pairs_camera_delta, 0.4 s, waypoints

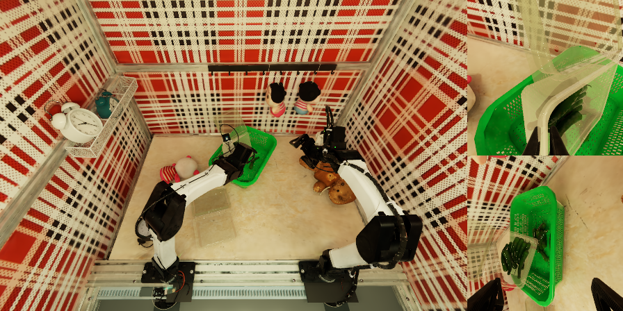R 278 -23 820, -39 -12 91, 62 70 36, 94. L -19 -9 878, -15 -35 93, 96 -27 5, 12. Camera 871, -1 -63 -78

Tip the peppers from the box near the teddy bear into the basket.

R: position x=+0 y=+0 z=+0 grip=+1 | L: position x=+12 y=-4 z=-2 rotation rx=+9.1 ry=-12.9 rz=+16.6 grip=-4
